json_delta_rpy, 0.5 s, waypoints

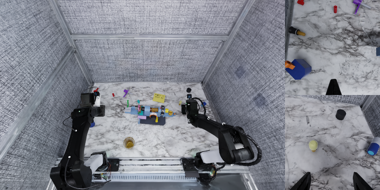R 383 -302 107, 78 -25 -57, -14 -96 23, 62. L 285 333 209, 59 2 -81, 2 -100 -2, 0. Camera -132 55 878, 63 0 -78, 0 -100 0

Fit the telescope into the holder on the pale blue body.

{"right": {"position": {"x": 29.1, "y": -127.2, "z": -42.3}, "rotation": {"roll": 8.6, "pitch": -19.6, "yaw": -36.9}, "grip": 0.57}, "left": {"position": {"x": 3.2, "y": -4.2, "z": 6.6}, "rotation": {"roll": -0.8, "pitch": -0.6, "yaw": -1.3}}}
